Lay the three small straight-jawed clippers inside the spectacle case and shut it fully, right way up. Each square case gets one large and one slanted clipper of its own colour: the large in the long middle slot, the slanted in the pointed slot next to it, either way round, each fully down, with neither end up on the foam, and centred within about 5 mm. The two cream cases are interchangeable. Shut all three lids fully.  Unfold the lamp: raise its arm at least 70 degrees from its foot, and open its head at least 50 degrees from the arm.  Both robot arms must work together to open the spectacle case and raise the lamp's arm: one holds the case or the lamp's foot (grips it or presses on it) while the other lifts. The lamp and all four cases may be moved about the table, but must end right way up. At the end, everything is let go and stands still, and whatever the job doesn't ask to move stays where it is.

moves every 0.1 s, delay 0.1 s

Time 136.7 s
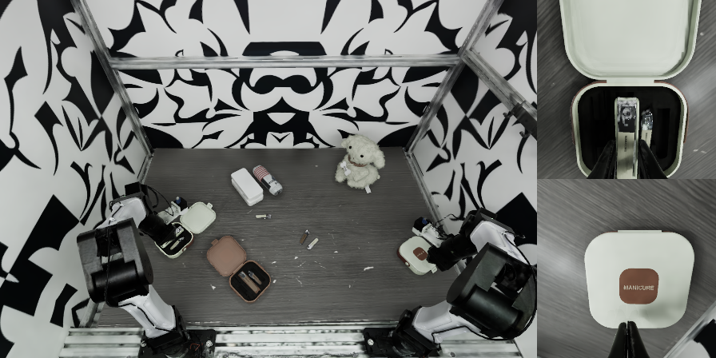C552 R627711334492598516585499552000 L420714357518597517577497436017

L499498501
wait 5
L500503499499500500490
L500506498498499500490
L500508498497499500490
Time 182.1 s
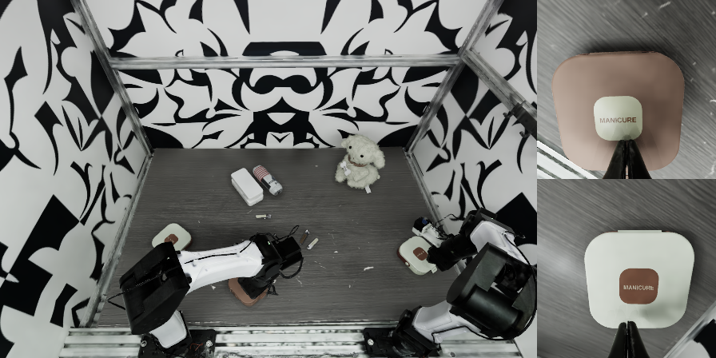C552 R627711334492598516585499552000 L493714315489599508574502567000

L508511503504499499500
L508508504504499499500
L507506504504499498500
L507506504503498498500
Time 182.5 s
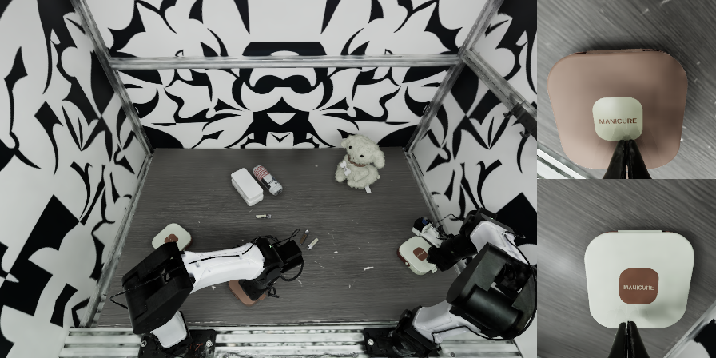C552 R627711334492598516585499552000 L493715315489599510574502567000

L507506504503498498500
L507506504503498498500
L507506504503498498500
L507506504503499498500
L506506503
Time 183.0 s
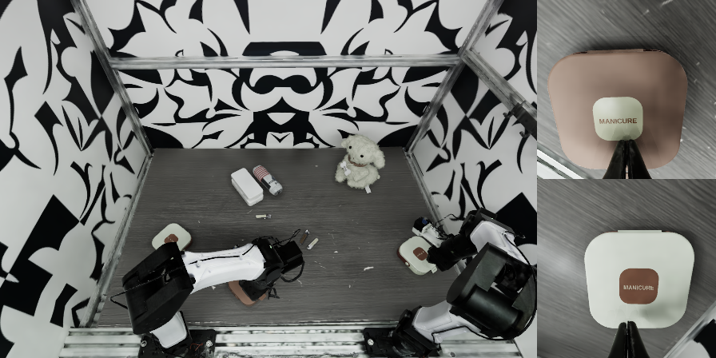C552 R627711334492598516585499552000 L493715315488599510573502568000

L506506503
L506506503
L506506503
L506506503
L506506503
L506506503
L506506503
L506506503
L506506503
R488496508501499501514 L506497503
R476492517502499502507 L506489503
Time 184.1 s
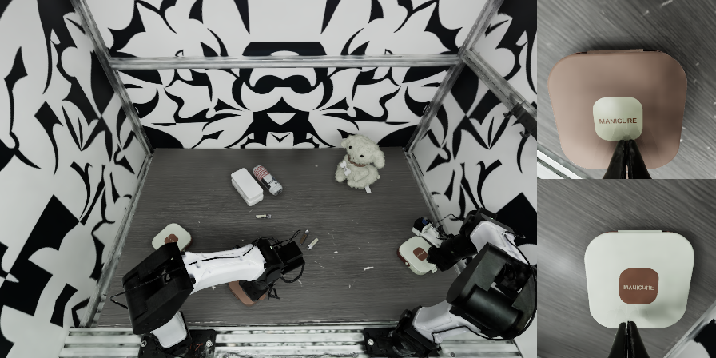C552 R626711335491598515585499552005 L493715315488599511573501568000

R473490519503499502500 L506485503
R468490523505500503500 L506477506
R468490525506502503500 L503470507502501498500
R464492529507502504505 L499465508502502499500
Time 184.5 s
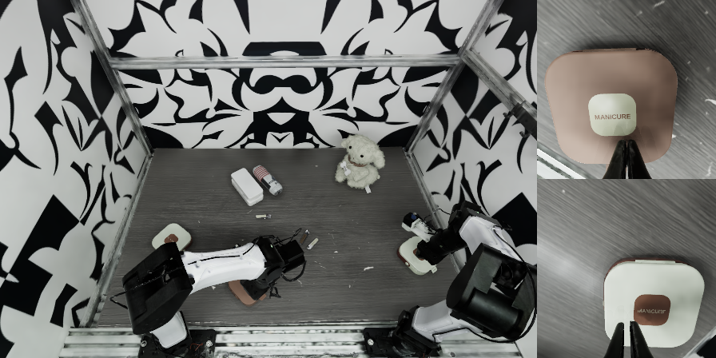C552 R615710340488598516583501556005 L495711316490599512573500568000

R474493523506503503505 L497471505
R475494524506504503507 L492474512504506501500
R472494527507504503505 L488477517505509503500
R464494532508502504500 L486476524507512504500
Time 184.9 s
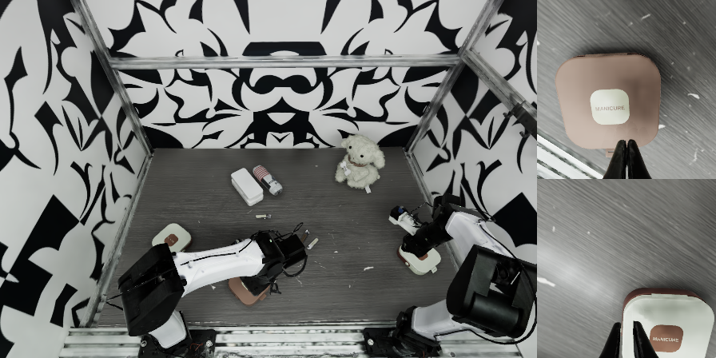C552 R606709346486597519583501556012 L493707319488598514576500565000

R474495526507503504500 L491478520506511502500
R475495526507504504506 L491477521507512502500
R472496529506503504506 L491477522507514502500
R463496534507502504500 L489475526509515503500
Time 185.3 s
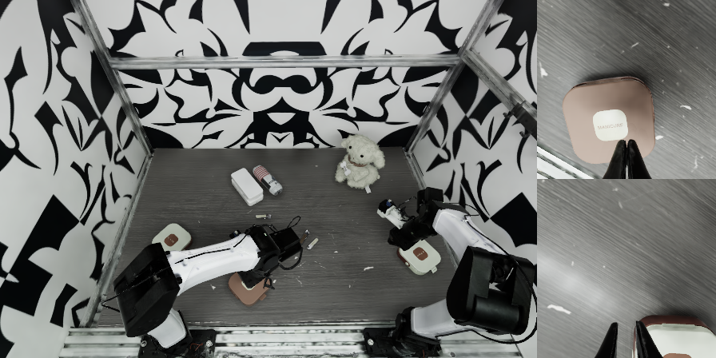C552 R598709351484596522583501555017 L490705323487597519582500558000

R473496529506502503500 L492478521508512501500
R475494530507503504505 L493478522508512501500
R473493533508503504505 L492478524508513501500
R464493537508502504500 L490477528509515502500
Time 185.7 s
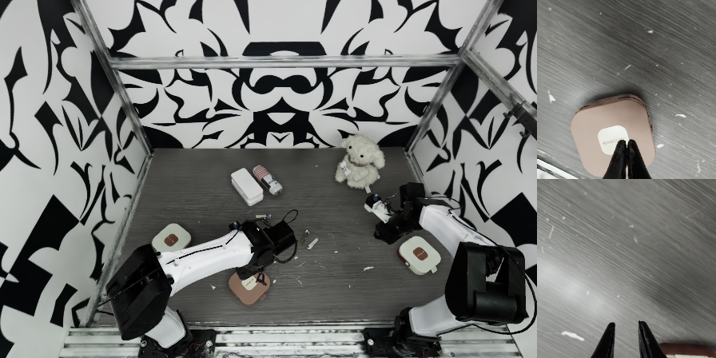C552 R589709357481595525583502556022 L487702328486596524587500549000

R472494531507502504500 L494479523509512501500
R473493532508503504506 L494480523509513501500
R471493533508503504506 L493480525509514502500
R462493537509501504500 L489479528510515502500
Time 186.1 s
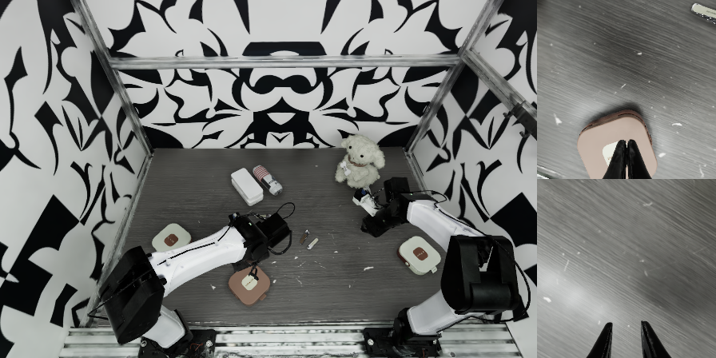C552 R580709364479594528583502556027 L485699334487594531592500539000

R471493532508501503500 L492482522509512502500
R473493532508502503506 L496485515507509501500
R472493534508503503506 L500487509505506500500
R464493538509502503500 L501489507504503499500
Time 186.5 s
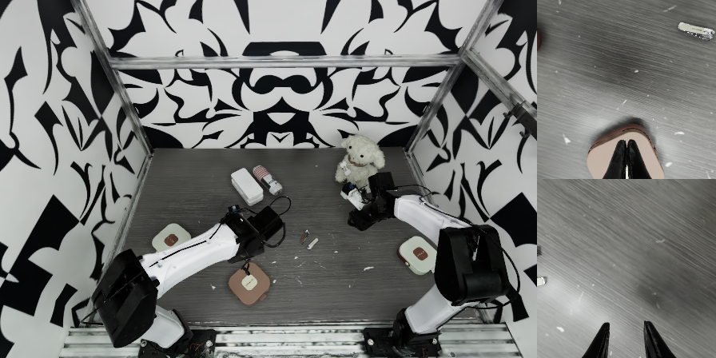C552 R569709371475592531582503557032 L482698338488593535595502530000

R472493531508502503500 L500489507504502499500
R473492532508503503506 L500489507504501498500
R471492534508503503506 L500489506504501498500
R462492539509502503500 L501491505503500498500
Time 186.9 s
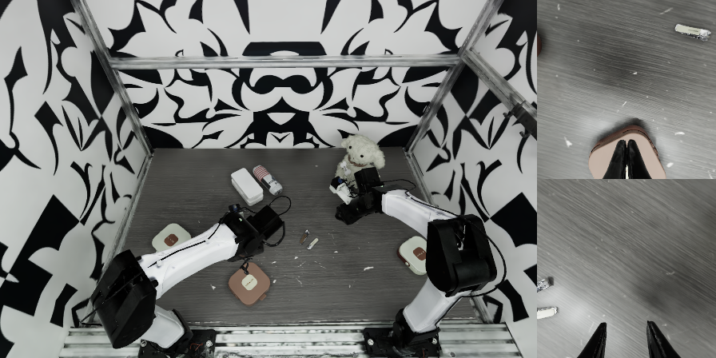C552 R560709378473590534582503557038 L482696339489592537596500528000

R471493531508501503500 L502494503
R472493531508502503505 L502497502
R470493533509503503505 L502498502
R462492538510502504500 L502498502
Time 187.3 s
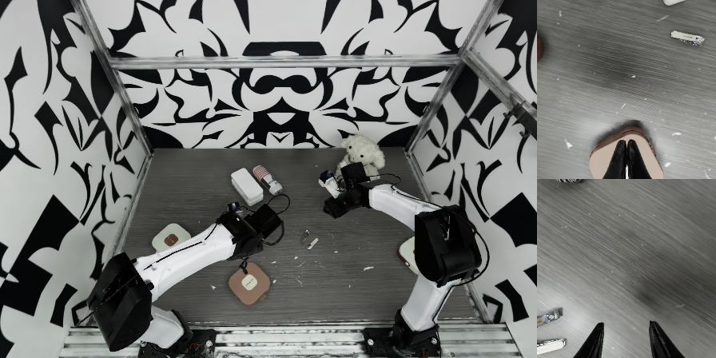C552 R551709385471588538582502557042 L482695339489592538596500528000

R468493530509501503500
R470492531508502504506
R469492534509502504506
R461491539509502504500 L500502499
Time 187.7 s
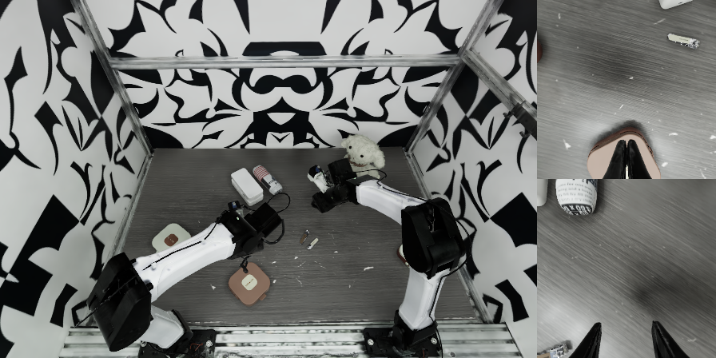C552 R541709392469586541582502558047 L482694339490592539596499528000

R469493530508501503500 L499502499
R468493529508501504506 L499502499
R468493530508502504506 L500502499
R461493536509502504500 L500502499
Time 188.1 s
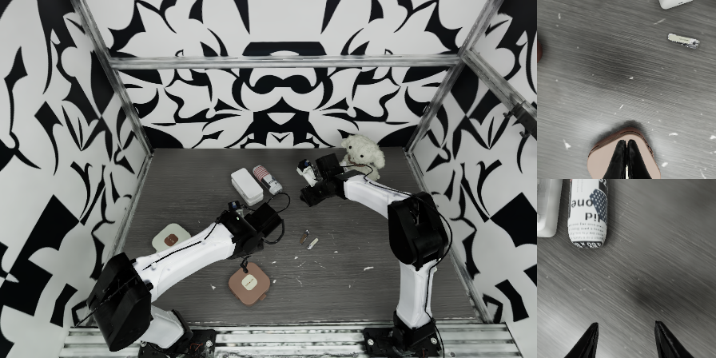C552 R532709399466583544581502558052 L482694339490592539596499528000

R468493529508502504500 L500502499
R468493528508501504505 L500502499
R467493530508502504505
R461492536509502505500
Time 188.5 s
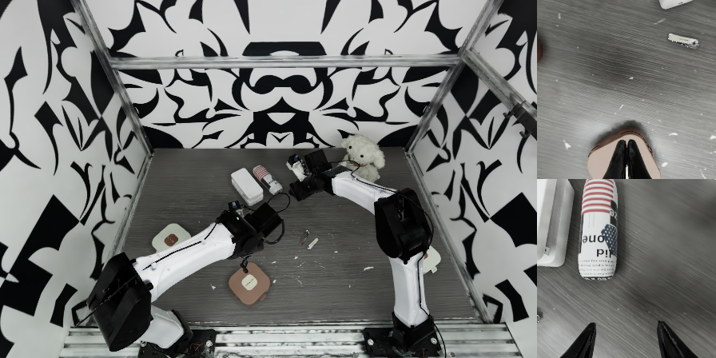C552 R524708405464581547581502559057 L482694339490592539596499528000

R468495526507501504500
R469497524506501503506
R469496525506502503506
R466495528507502504500
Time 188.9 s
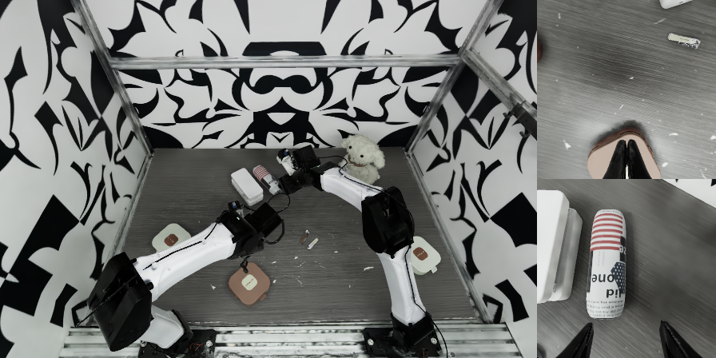C552 R513707414461577551580502560062 L482695339489592538596499528000

R470498522506501503500
R475502517504501502500
R480504515504502502500
R483504514504502502500
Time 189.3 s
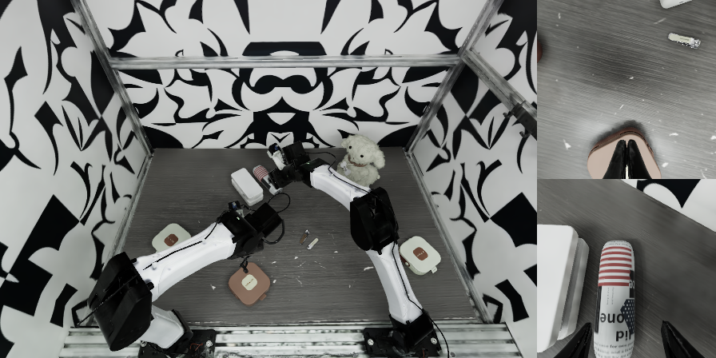C552 R506708418459574553580501560062 L482695339489592538596499528000

R485504512503502501500
R486502512503501501500
R486501511504501502500
R488501509503501502500
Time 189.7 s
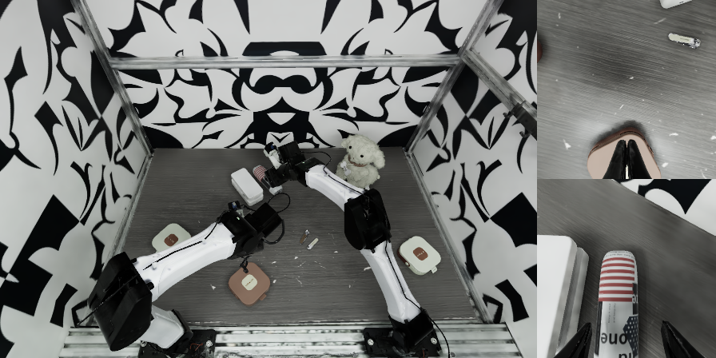C552 R504709420459574554580501560062 L482695339489592538596499529000

R487502509503501501500
R487501509504501502500
R489501507503501501500
R492501505503502501500
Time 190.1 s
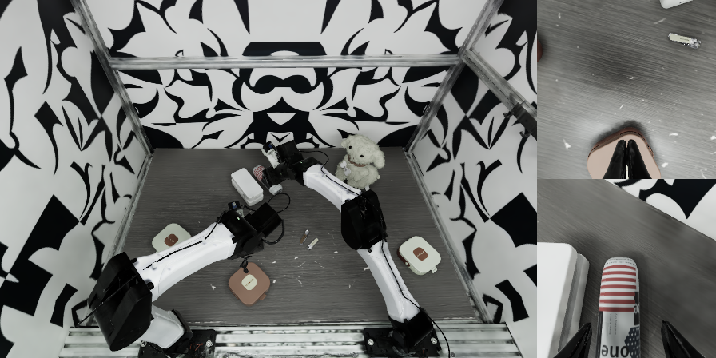C552 R502709422458573554580501560062 L482695339489592538596499529000

R493501505503502501500
R494501505503502501500
R493501505503501501500
R493501504503501501500
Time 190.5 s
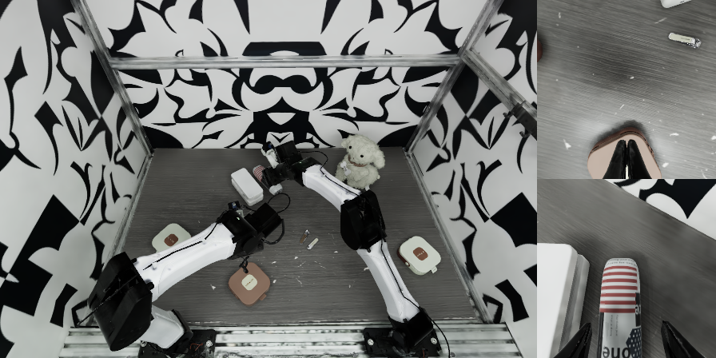C552 R501710422459573554580501560062 L482695339489592538596499529000

R495499505503501501500
R497495504503501502500
R499493504
R500495503
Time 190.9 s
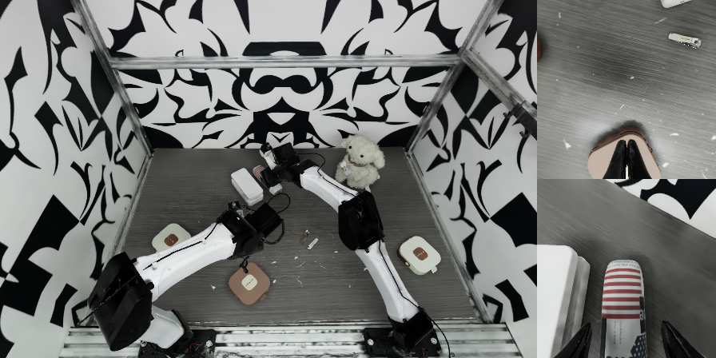C552 R500710423458572556581501559062 L482695339489592538596499529000

R501497501
R502499500
R502499499
R502499499
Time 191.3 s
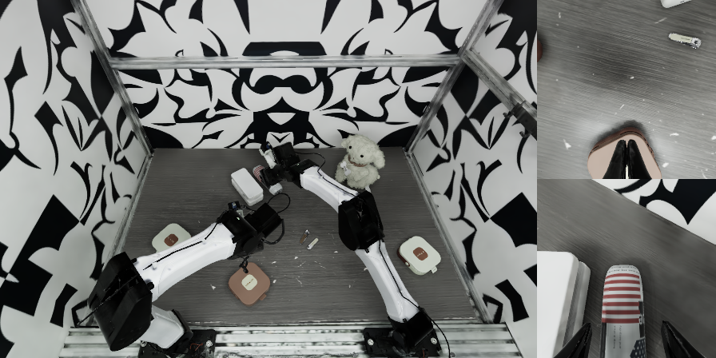C552 R499710423458571557581501559062 L482695339489592538596499529000

R502499499
R502500499
R502499499
R501499499
R500496500
R500496500
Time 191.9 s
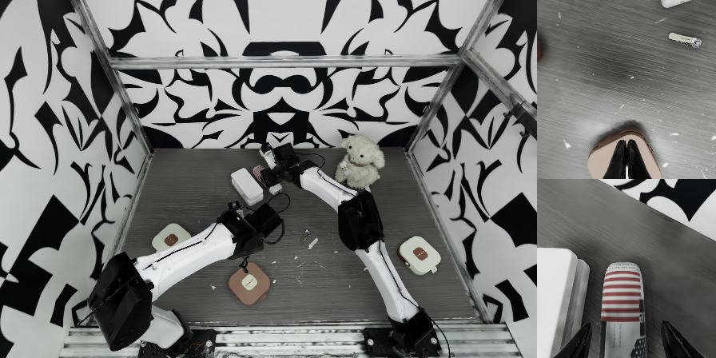C552 R500712422459572556581501559062 L482695339489592538596499529000

R500496500
R499502500
R498509500
R498508500
R499510501
R498511501
R498512501
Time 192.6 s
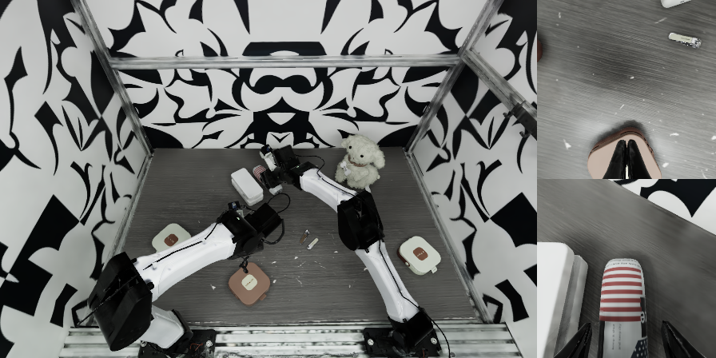C552 R500715422459572556581501559062 L482695339489592538596499529000

R498509501
R498509502
R498512501
R499515500
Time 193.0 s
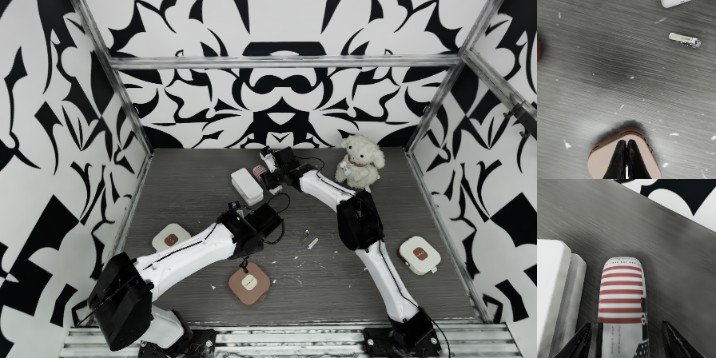C552 R500715423458571557581501559062 L482695339489592538596499529000

R499517500
R499516500
R499514501
R499514500
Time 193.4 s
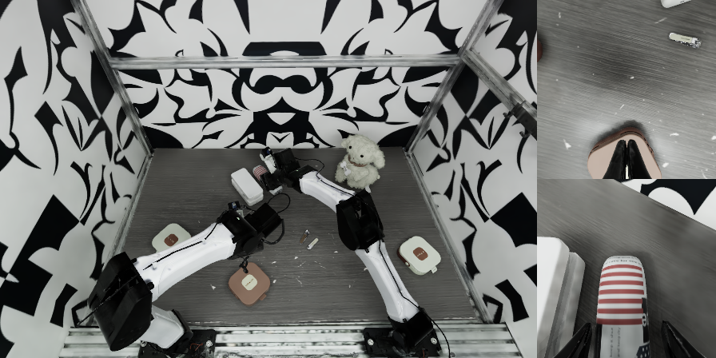C552 R500716423458570558581500559062 L482695339489592538596499529000

R500514499
R500515499
R500515499
R500513499
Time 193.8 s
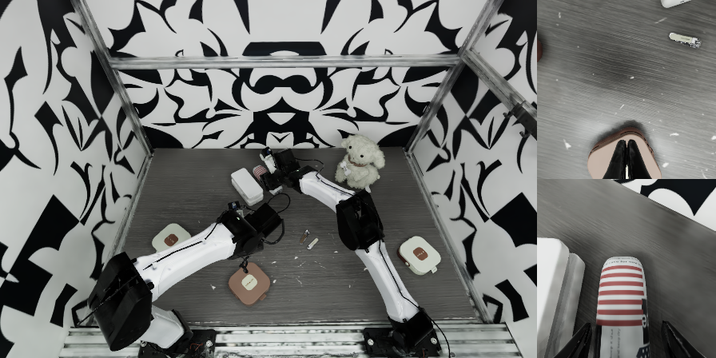C552 R500716423458570558581500559062 L482695339489592538596499529000

R500513499
R500511499
R500507499
R499502500
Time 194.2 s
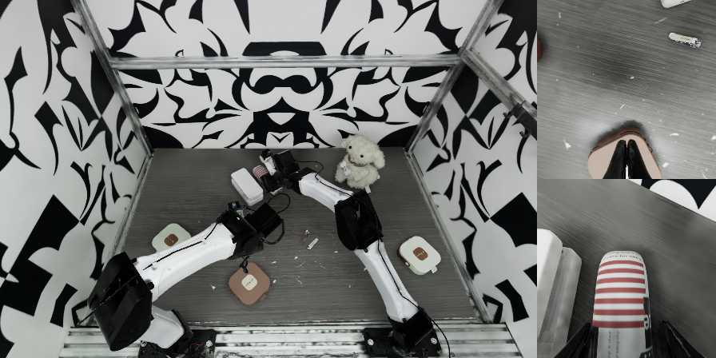C552 R500720422458571557581501559062 L482695339489592538596499529000

R499498500
R499497500
R499497500
R499497500
R499497500
R499497500
R499497500
R499497500
R499497500
R499497500500500500460
R499497500500500500460
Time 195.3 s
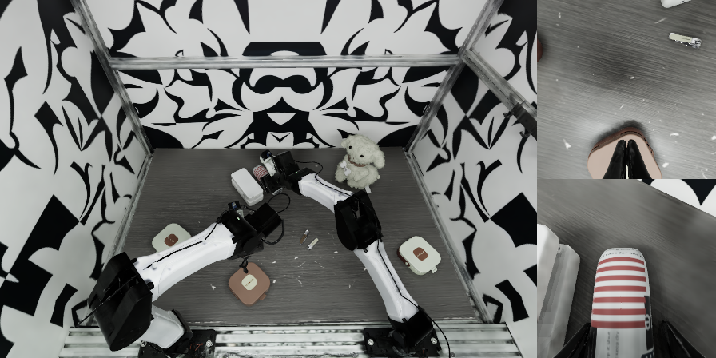C552 R500720422458571556581501559051 L482695339489592538596499529000

R500497501500500500460
R500497500500500500460
R499498500500500500460
R499498501
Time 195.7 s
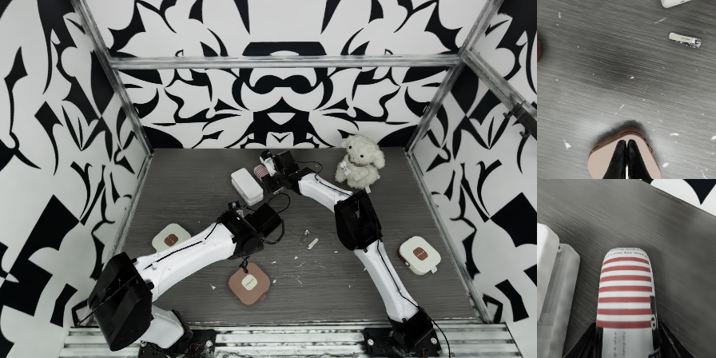C552 R500720422459572556581501559051 L482695339489592538596499529000

R499498501
R499498501
hold
hold
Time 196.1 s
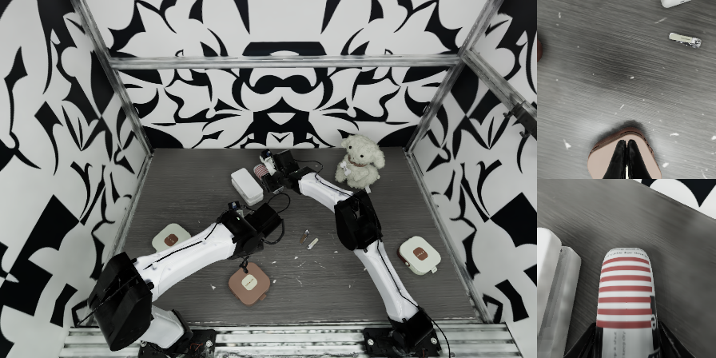C552 R500719422459572556581501559051 L482695339489592538596499529000

hold
R500487499
R501472499500501500490
R508467488496507500490
R514463478494512500490
R521469466490518500490
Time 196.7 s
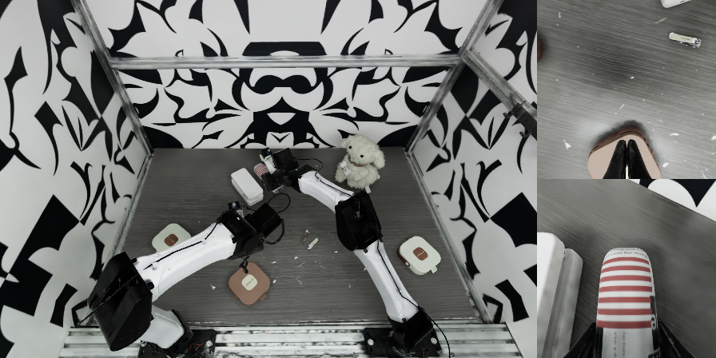C552 R501717420462575555584502555051 L482695339489592538596499529000

R525469461490521500490
R526472461490523500490
R529479462489524500490
R531485461489525500490
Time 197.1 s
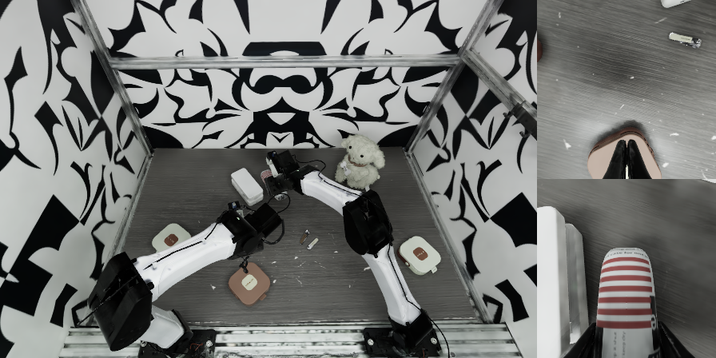C552 R508713407475582551594507535051 L482695339489592538596499529000

R534488459488526499490
R534487458490526498490
R533485458492526498490
R527485467495520498490
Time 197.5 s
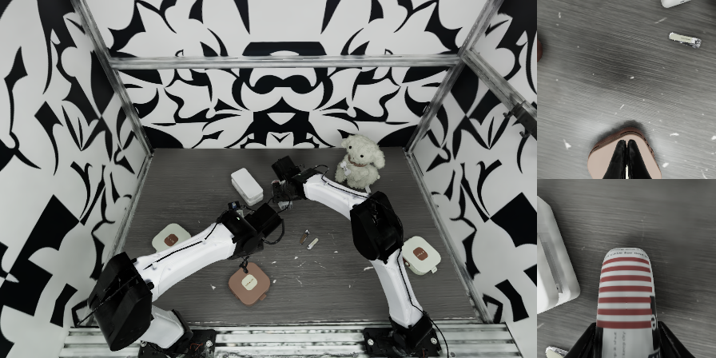C552 R515713395488589545599507511051 L482695339489592538596499529000

R528485467497520497490
R530487466499521496490
R529489468500518496490
R529487466501519495490
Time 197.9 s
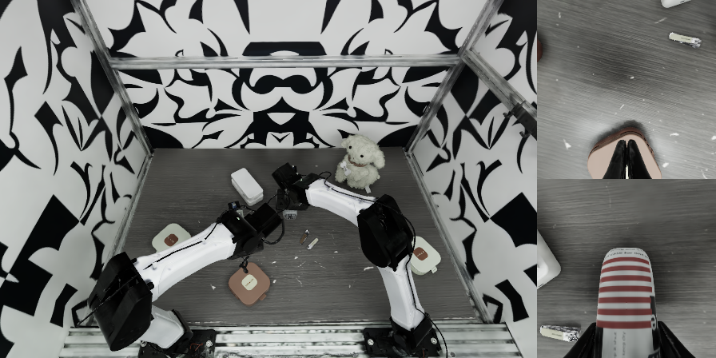C552 R521713385499590543600504494051 L482695339489592538596499529000

R531486465502521495490
R529487470502519494490
R532488467502520494490
R534489465502521493490
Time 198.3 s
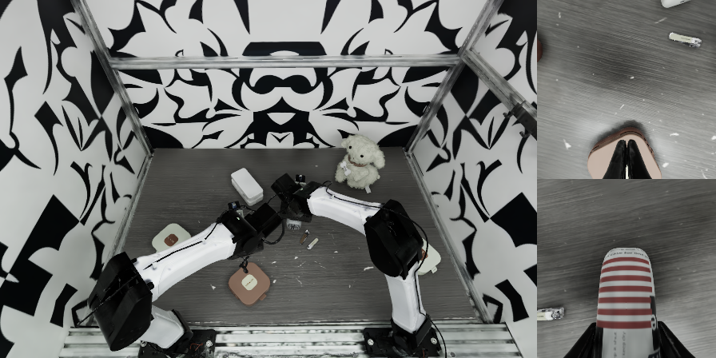C552 R526712376509590543597501477051 L482695339489592538596499529000

R534491467501519493490
R534489465503519493490
R536489463505520493490
R535490467505517493490
